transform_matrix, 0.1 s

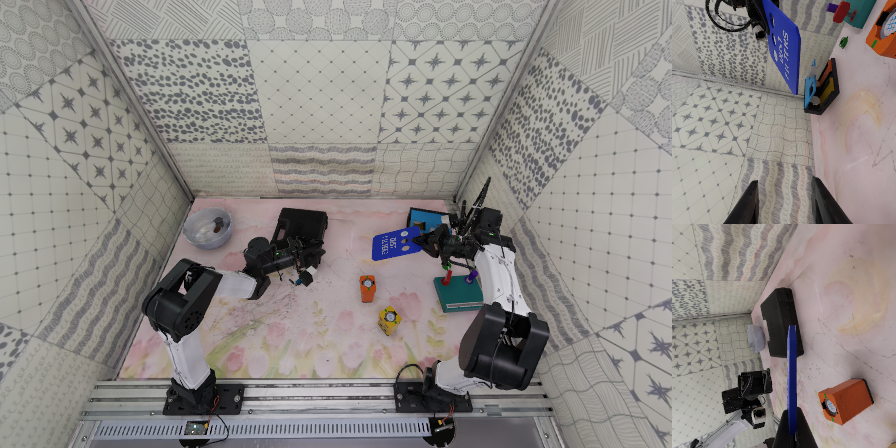R 359 -283 225, 52 70 -49, -26 -41 -87, 3. L 372 1 171, 36 -93 0, -19 -7 -98, 38. Camera -106 -40 878, 63 -1 -78, -1 -100 1
right matrix: 0.815 -0.262 0.516 0.359 -0.578 -0.414 0.703 -0.283 0.029 -0.872 -0.489 0.225; gripper: 0.003
left matrix: -0.916 -0.185 0.356 0.372 -0.349 -0.070 -0.934 0.001 0.198 -0.980 -0.001 0.171; gripper: 0.038

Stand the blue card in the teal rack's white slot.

right matrix: 0.693 -0.457 0.557 0.344 -0.720 -0.476 0.505 -0.316 0.034 -0.751 -0.659 0.231; gripper: 0.000
left matrix: -0.831 -0.341 0.439 0.370 -0.465 -0.006 -0.885 0.044 0.304 -0.940 -0.154 0.152; gripper: 0.039
